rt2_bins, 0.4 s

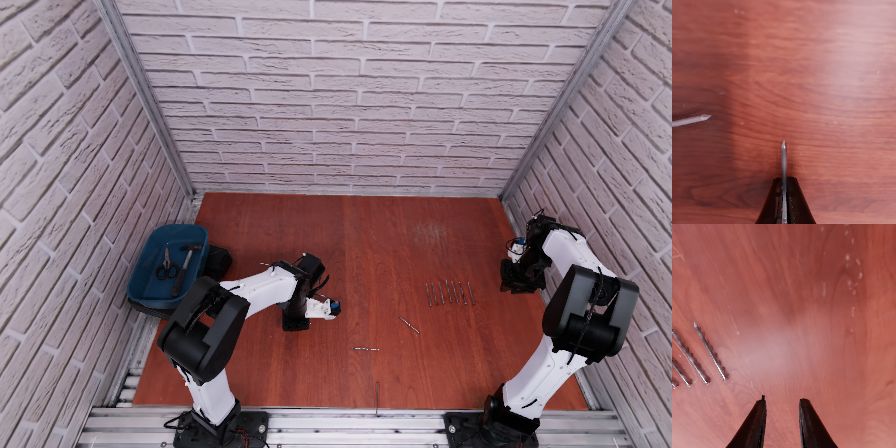R 327 -432 76, -1 1 -100, -27 -96 0, 22. L 250 155 13, 0 1 -100, -100 -9 0, 2. Camera -106 74 887, 63 -2 -78, 0 -100 3

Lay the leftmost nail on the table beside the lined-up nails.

0 128 128 128 128 128 128 192 129 128 154 128 128 128 255
